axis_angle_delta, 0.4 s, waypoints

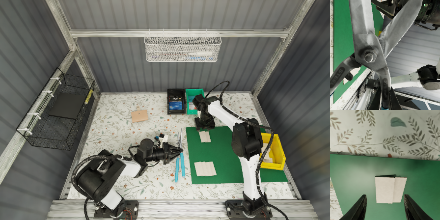R 402 -147 52, 1 -6 -100, 10 -99 6, 53. L 233 2 128, 20 -97 -16, 20 -12 97, 13. Camera -108 61 900, 61 2 -79, 0 -100 -2

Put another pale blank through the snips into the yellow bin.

right position: 0.0 -0.3 -1.0; rotation: -0.86 0.38 -0.34 2.8
left position: 0.0 0.0 0.0; rotation: 0.28 0.96 0.02 0.1; gripper: 0.0
